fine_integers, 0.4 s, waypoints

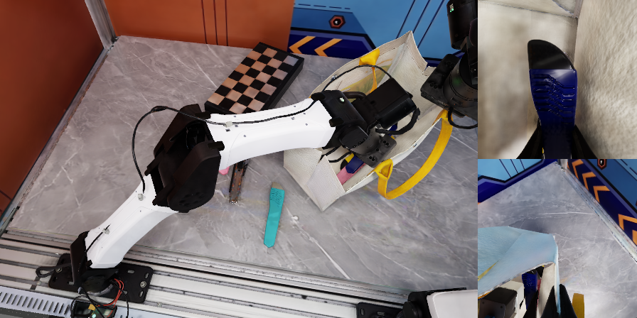R 331 -301 281, 54 -32 -78, -55 -83 -4, 4. L 336 -214 124, 46 -46 -76, -68 -74 3, 29. Camera -120 3 687, 55 9 -83, 16 -99 0
33102,-30077,28107,27051,-8351,9628,382,33555,-21394,12400,25337,-9699,9157,2856

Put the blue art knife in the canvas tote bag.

33127,-30178,28124,26982,-8364,9643,0,34499,-22991,13611,24759,-9445,10160,0
